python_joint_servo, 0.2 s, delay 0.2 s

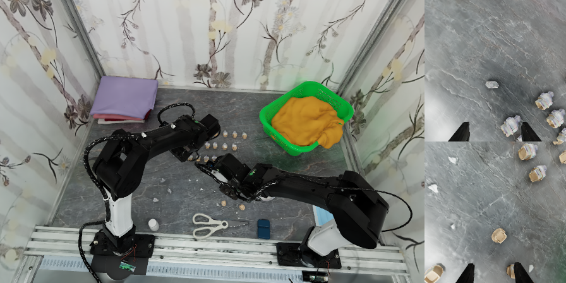R joints 56 88 51 -28 14 -11, 223 -37 62, 41 21 -89, 84 -47 28, 38. L joints -38 108 80 -60 -29 -97, 336 152 85, 33 38 -87, 84 -54 8, 43. Camera -155 18 877, 56 1 -83, 5 -100 2
right.servo_j([0.984, 1.535, 0.885, -0.481, 0.236, -0.199])
right.gripper.move(0.038)
left.servo_j([-0.660, 1.888, 1.397, -1.049, -0.499, -1.698])
left.gripper.move(0.043)

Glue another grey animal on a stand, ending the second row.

right.servo_j([0.995, 1.520, 0.954, -0.675, 0.039, -0.439])
left.servo_j([-0.704, 2.078, 1.405, -1.051, -0.741, -1.832])
left.gripper.move(0.044)
